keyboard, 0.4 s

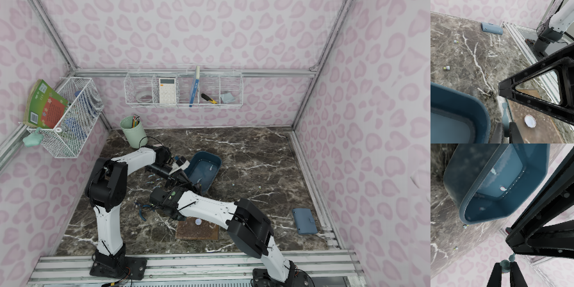R -69 737 388, 34 53 78, -40 -67 63, 10. L -109 753 402, 88 30 -37, -26 -34 -90, 8. Camera 877, 0 76 64, 100 0 0

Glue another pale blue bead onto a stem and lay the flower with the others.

R> a1 x10 L> x8
